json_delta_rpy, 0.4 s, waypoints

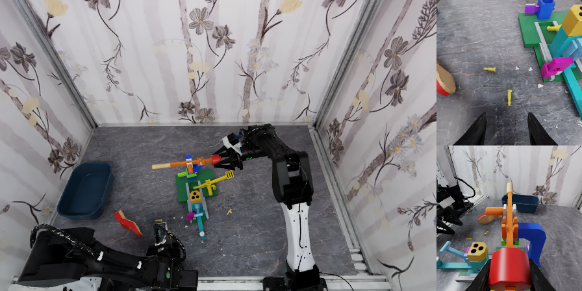R 392 -55 185, -22 97 -14, 97 23 2, 36. L 141 115 61, 80 11 -59, 14 -99 0, 43. Camera -128 -65 903, 64 0 -77, 0 -100 0

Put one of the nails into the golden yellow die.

{"right": {"position": {"x": -1.5, "y": 2.0, "z": -15.8}, "rotation": {"roll": 0.5, "pitch": 2.3, "yaw": 0.6}, "grip": 0.00}, "left": {"position": {"x": 0.0, "y": 0.2, "z": -0.1}, "grip": 0.49}}
